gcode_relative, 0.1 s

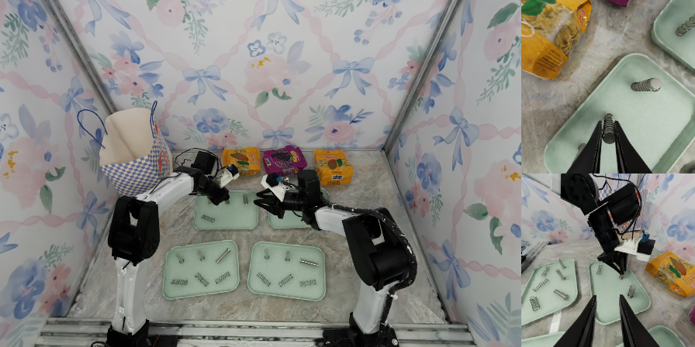R 396 -40 156, 30 92 -25, 95 -31 -3, 31. L 489 91 50, 29 -38 -88, -78 -63 1, 16. Camera -103 -56 878, 64 1 -76, -3 -100 -3

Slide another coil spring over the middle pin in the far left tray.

T1 G91 G1 X0.0 Y0.0 Z0.0 A0.0 B0.0 C0.0 S31.4
T2 G91 G1 X-0.4 Y0.0 Z-1.7 A0.3 B0.0 C0.0 S0.0
